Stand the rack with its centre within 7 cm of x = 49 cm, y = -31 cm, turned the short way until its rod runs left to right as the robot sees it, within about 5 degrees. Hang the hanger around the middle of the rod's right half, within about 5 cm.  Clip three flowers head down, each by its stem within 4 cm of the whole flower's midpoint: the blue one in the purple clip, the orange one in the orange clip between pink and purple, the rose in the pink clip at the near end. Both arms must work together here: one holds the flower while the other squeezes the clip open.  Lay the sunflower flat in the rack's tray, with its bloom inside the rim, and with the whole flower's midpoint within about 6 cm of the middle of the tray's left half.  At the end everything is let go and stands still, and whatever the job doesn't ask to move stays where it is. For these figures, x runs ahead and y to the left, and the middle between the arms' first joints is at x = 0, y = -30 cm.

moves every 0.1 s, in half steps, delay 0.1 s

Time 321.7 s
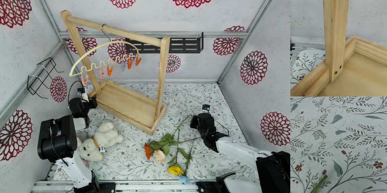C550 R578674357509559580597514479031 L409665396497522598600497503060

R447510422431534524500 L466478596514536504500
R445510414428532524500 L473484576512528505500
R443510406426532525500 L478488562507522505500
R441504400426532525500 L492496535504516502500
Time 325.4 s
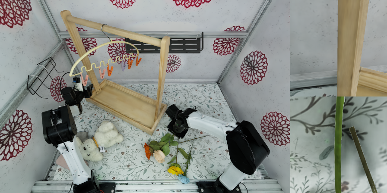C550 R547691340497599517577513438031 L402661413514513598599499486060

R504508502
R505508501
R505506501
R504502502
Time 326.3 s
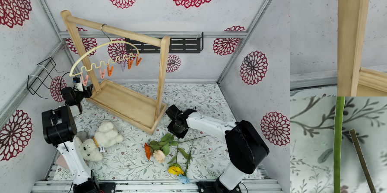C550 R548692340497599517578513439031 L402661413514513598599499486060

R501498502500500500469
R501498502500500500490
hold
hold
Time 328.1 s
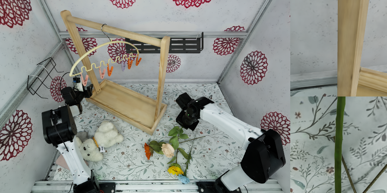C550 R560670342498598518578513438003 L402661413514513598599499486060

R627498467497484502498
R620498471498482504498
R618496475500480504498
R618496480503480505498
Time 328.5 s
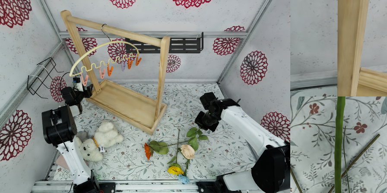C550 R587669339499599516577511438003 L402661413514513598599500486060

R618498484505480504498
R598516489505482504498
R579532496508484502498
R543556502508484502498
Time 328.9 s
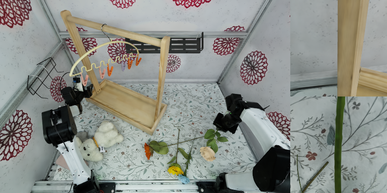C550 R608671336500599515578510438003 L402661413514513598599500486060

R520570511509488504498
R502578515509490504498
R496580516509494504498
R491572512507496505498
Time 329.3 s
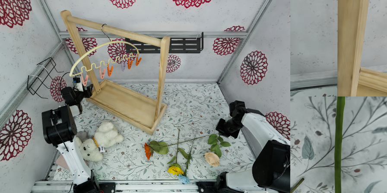C550 R611684335499599513580509441003 L402661413514513598599500486060

R491562508506498506498
R491538508507498505498
R492518510507498505498
R491504512507498505498
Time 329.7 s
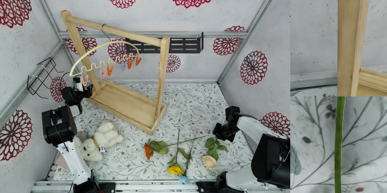C550 R611691334499599513581509442003 L402661413514513598599500486060

R492502510507500505498
R490502506506500506498
R490502506506500506498
R491502501
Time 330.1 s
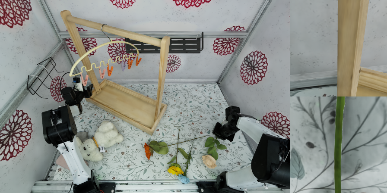C550 R610691335498599515581511442003 L402661413514513598599500486060

R493502500
R496500500
hold
hold
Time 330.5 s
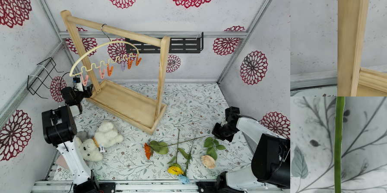C550 R610692335496599516581512442003 L402661413514513598599500486060

hold
hold
hold
hold
hold
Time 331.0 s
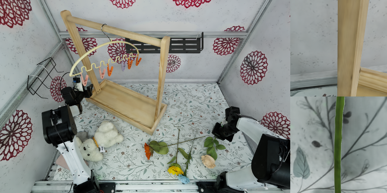C550 R610692336496599516581513443003 L402661413514513598599500486060

hold
hold
R501500497497500499540
R501500497497500499540
R501500497497500499533
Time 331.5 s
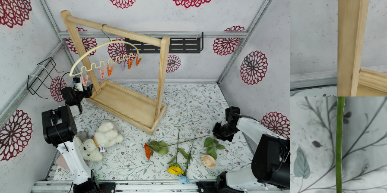C550 R610692336496599517581513443029 L402661413514513598599500486060

R500500500500500500509
R501500502500500500505
hold
hold
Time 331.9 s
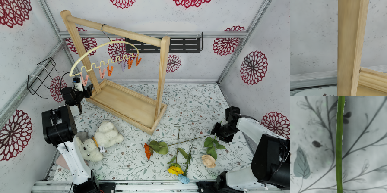C550 R610692336496599517581513442050 L402661413514513598599500486060

hold
R498472489496500500500
R497446476492500502500
R492414482496496500500
R488396491502492499500
R454406508507474496500
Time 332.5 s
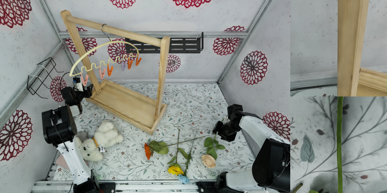C550 R609681335496598517581513442050 L402661413514513598599500486060

R420424522509456495500
R384442524511440496500
R378448525515438494500
R376450517518438494500
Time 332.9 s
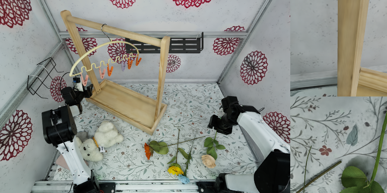C550 R593670339493597522593514467050 L402661413514513598599500486060

R373448517520438495500
R371450509521440497500
R368454501523440496500
R363458492524440497500
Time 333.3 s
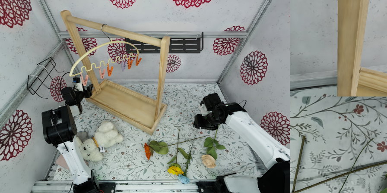C550 R569664339485596525599515501050 L402661413514513598599500486060

R361460489527440498500
R355466486529440502500
R349470484530440503500
R342480491528442504500
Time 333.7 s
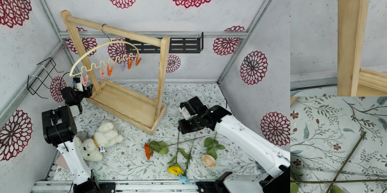C550 R545660331476593527592513536050 L402661413514513598599500486060

R335488499526446505500
R334498521524452505500
R333502535523454507500
R336502561524460509500
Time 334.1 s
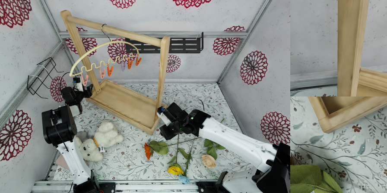C550 R522661329468591526580511559050 L402661413514513598599500486060

R339504574523464512500
R344510587521466513500
R346516590522468515500
R351524594521468516500
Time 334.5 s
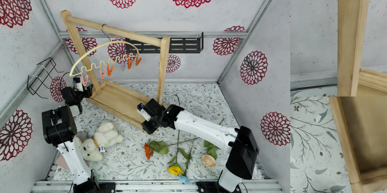C550 R497664341461588528568507573050 L402661413514513598599500486060

R355530592521468516500
R366530583520468514500
R379530574518470515500
R404522554515476514500
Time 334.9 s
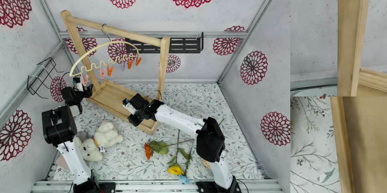C550 R477671354453583529558505582050 L402661413514513598599500486060

R421516539513480511500
R447508520510486508500
R465502511507490508500
R480504502505492504500
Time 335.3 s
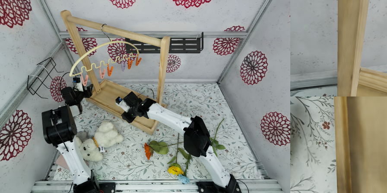C550 R470672359448581529553503585050 L402661413514513598599500486060

R480504502503494505500
R480504502503494505500
R481504504503494505500
R483506503502496503500
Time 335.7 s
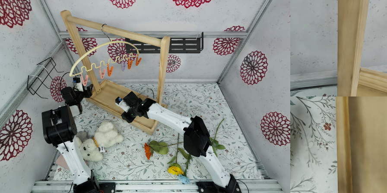C550 R469672359447580529552503586050 L402661413514513598599500486060

R488506503
R492502502
R496498500
R497496499
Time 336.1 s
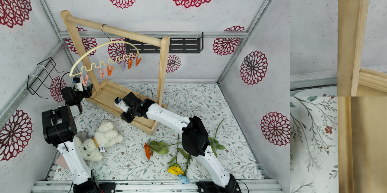C550 R468673359446579529551503586050 L402661413514513598599500486060

hold
hold
hold
R499522503 L507502519500510500500
R497542506 L514502536500522500500
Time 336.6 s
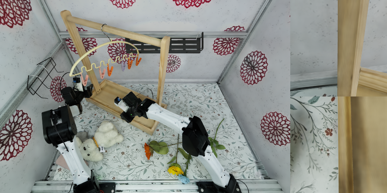C550 R467673360446579529551503586050 L402661413514513598599500486060

R495564512 L522506554500534500500
R498586513 L533514557497542499500
R500588512 L537520548493542500500
R501580513 L537522539492540498500
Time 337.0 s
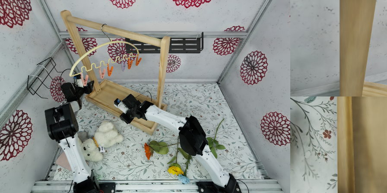C550 R466682361446579529550503586050 L403660423528510596596501472060

R502550511 L531520517492530498500
R504526507 L523516503492520498500
R505512501 L519516493492514498500
R507510500 L514510496495510499500
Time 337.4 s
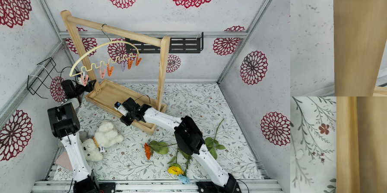C550 R464686362445578529550503587050 L405662426537512592593499463060

R509512499 L511506498496508500500
R512514500 L509504499498506501500
R511512498 L506506499
R506506499 L503508498
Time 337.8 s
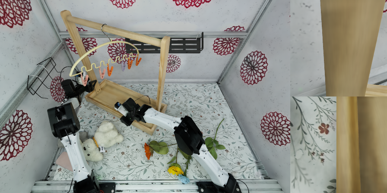C550 R465688362446579529550503587050 L406662426540512591592499460060

R504500502 L502506499
R502494503
R502494503
R502494503
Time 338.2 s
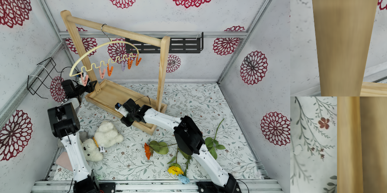C550 R466689362446580528550503586050 L407663425540513591591499459060

R502494503
R502494503
R501494502
R501494502
R501496502
R501494502
R501494502
R500496500
R500496500
R497496499
R498494501
R498494501
R498494501
R498494501501500502460 L500500500500500500460
R497494499501500502460 L500500500500500500460
R498494501501500502470 L500500500500500500460
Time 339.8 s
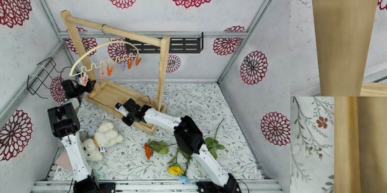C550 R466689363447579529551502586017 L407663425541513590591499459021

R494496494501500502484 L498500501500500500479
R494496494501500502484 L498500501499498498483
R495494496501500502484 L498500501499498498483
R497494499 L498500501499498498483
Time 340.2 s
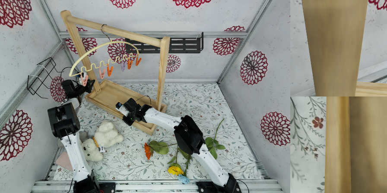C550 R466689363447579529550502586018 L407663425542512590591500458018

R497496499
R499496498
R497496499
R499496498
R499496498
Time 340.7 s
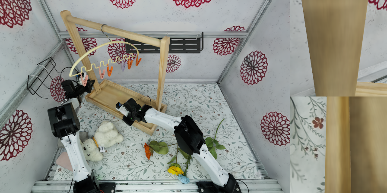C550 R466689363446579529550502586018 L407663425542512590591500458018

R499496498
R499496498
R499496498
R499496498
R502496499500498500490 L500498500
R504496500501496502490 L501494497503498501490
R516494500501494502490 L505492493503494501490
R525492499501490502490 L508490486503490501490
R541492499500486500490 L514490480500484500490
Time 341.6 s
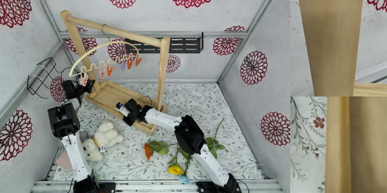C550 R467689362445578529550503587018 L408663424541511590591501458018

R550492498500480500490 L518490475500480500490
R567494503500476500490 L524488474500476500490
R575492505500472500490 L529488471498472501490
R585492506500470500490 L535486468498470501490
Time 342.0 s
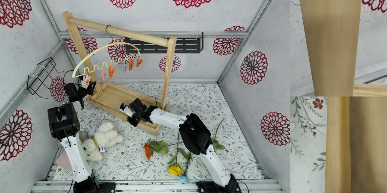C550 R476689361443578525543503590018 L412663419535510593594501465018

R590494507500468500490 L537486464498468501490
R595494504500468500490 L542486461498468501490
R599494502500468500490 L545486458500466500490
R603494502500468500490 L550486455500466500490
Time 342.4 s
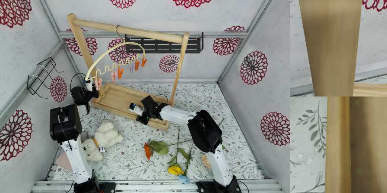C550 R490689362441579518533503594017 L421663413524511597597501476018

R605494501498466501490 L552486451500464500490
R606494498498468501490 L555486447500466500490
R604494495498468501490 L555486444498466501490
R600492488498470501490 L558486441498468501490
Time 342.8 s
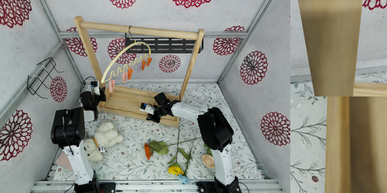C550 R505689363439579511522503598018 L430663406512512599599501487018

R599492483498472501490 L558488436498468501490
R594492478498474501490 L557488434501472502490
R588492476498476501490 L556486433501472502490
R579490472498478501490 L552486435501476502490
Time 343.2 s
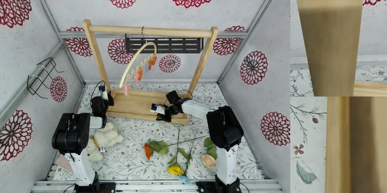C550 R523689362439579504510503599017 L443663395500513599600501499018

R573490471498480504490 L549486434499478503490
R562490468498484504490 L543488440499482503490
R555490468498486504490 L541488443499486503490
R543490470498490504490 L534488452502488503490
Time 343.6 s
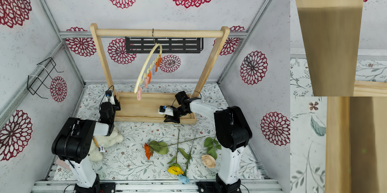C550 R534689358439579500504503600018 L452663386494514599600501506018

R538490473498490504490 L530488457502492503490
R526490478498492504490 L523488468502494503490
R518492483498494504490 L518490475
R509492488498496504490 L509490483
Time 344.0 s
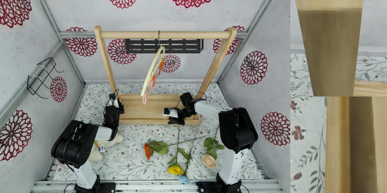C550 R538689355439580499502503600018 L456663382491513599600501508018

R504492491498496504490 L506490487
R503490494498496504490 L503490489
R503490494498496504490 L503490489
R503492494498496504490 L503490489
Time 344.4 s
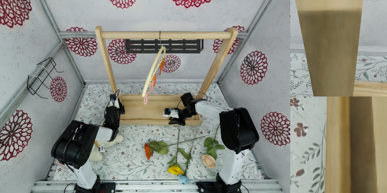C550 R539689355439580499502503600018 L456663381491513599600501509018

R503492494498496504490 L503490489
R500492493498496504490 L502490492
R500492496 L500490496
R496492498 L500490500
